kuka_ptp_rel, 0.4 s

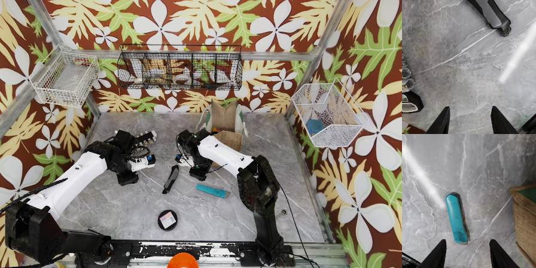R joints 41 115 97 -73 6 -26, 290 -66 100, 4 -11 -99, 92 -38 8, 49. L joints -18 79 65 -64 0 49, 259 221 140, 18 -6 -98, -91 -39 -14, 47. Camera -120 -56 886, 63 0 -78, 1 -100 0

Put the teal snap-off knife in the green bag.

R: PTP_REL {A1 0.25, A2 1.49, A3 -0.23, A4 0.57, A5 -0.35, A6 -1.04}
L: PTP_REL {A1 0.00, A2 0.00, A3 0.00, A4 -0.13, A5 0.00, A6 0.00}
